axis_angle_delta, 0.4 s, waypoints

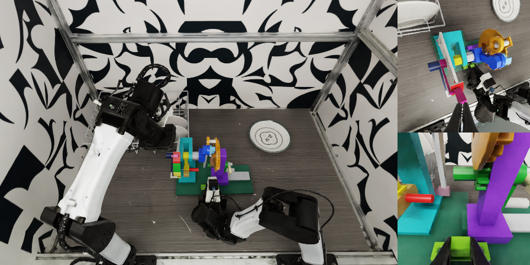R 268 14 62, 97 2 -25, 2 -100 0, 21. L 277 147 325, 27 -38 -88, -22 -92 33, 0. Camera -125 73 887, 63 -2 -78, -1 -100 1

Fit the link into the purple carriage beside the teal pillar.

right position: 0.0 0.0 -1.3; rotation: -0.41 -0.65 -0.64 0.5; gripper: 0.9
left position: 0.0 0.0 0.0; rotation: 0.96 -0.27 -0.04 0.3
